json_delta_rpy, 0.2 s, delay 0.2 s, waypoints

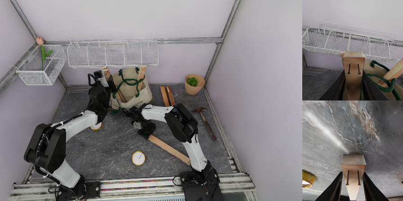R 261 -60 20, -10 -12 -99, 77 -64 0, 46. L 489 148 318, 100 -4 6, -5 -99 16, 32. Camera -135 -24 855, 63 -7 -77, -10 -99 2

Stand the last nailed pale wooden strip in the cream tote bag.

{"right": {"position": {"x": 0.0, "y": -0.1, "z": 0.0}, "rotation": {"roll": -0.1, "pitch": 0.1, "yaw": -0.2}}, "left": {"position": {"x": 5.5, "y": 3.3, "z": -20.0}, "rotation": {"roll": -0.9, "pitch": -0.1, "yaw": 0.6}, "grip": 0.00}}
